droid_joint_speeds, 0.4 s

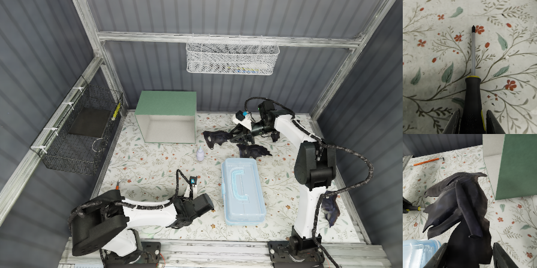R joints 8 122 102 -53 -59 -61, 433 -95 173, 2 87 -48, 99 -10 -14, 45. L joints -66 84 32 -15 -32 -49, 195 91 33, 62 -8 -78, -17 -99 -3, 26. Camera -114 58 877, 62 -1 -78, -1 -100 1

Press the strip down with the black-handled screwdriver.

[0.00, 0.00, 0.00, 0.00, 0.00, 0.00, 0.62, -0.01, 0.00, 0.01, 0.00, -0.02, 0.00, 0.84]
